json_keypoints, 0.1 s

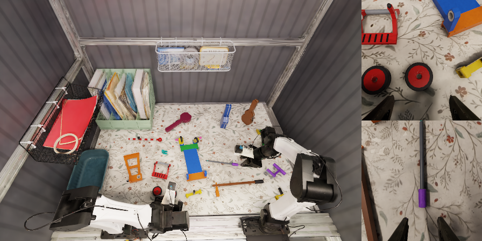R 284 -267 57, 9 47 -88, 98 -19 0, 36. L 104 109 46, 63 -14 -76, -27 -96 -4, 70. Camera -107 67 894, 63 -1 -78, -2 -100 0
{"right": {"points": [273.4, -324.2, 162.4, 256.4, -262.1, 57.3, 311.4, -272.7, 57.1]}, "left": {"points": [28.6, 125.9, 137.4, 92.4, 65.4, 44.2, 116.3, 152.1, 47.6]}}

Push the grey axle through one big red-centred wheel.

{"right": {"points": [273.4, -324.3, 162.4, 256.4, -262.2, 57.3, 311.4, -272.9, 57.1]}, "left": {"points": [26.5, 132.2, 132.5, 96.7, 68.6, 46.3, 118.9, 155.5, 46.9]}}
